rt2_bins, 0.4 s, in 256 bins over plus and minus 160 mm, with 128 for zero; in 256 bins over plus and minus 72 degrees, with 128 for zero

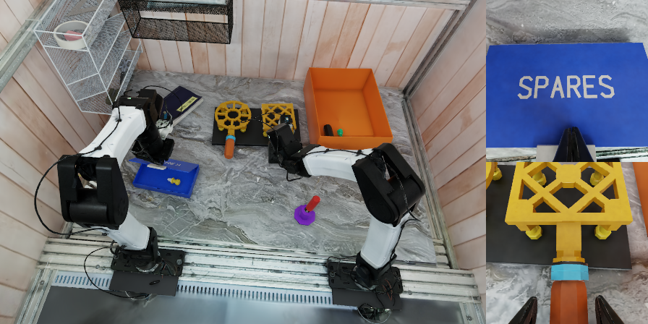R 387 -63 60, 70 7 -71, 10 -99 0, 52. L 267 306 119, 3 -1 -100, -14 -99 0, 0. Camera -186 33 894, 52 3 -85, 7 -100 1

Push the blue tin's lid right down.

0 128 128 128 128 128 127 109 110 131 104 128 128 128 255
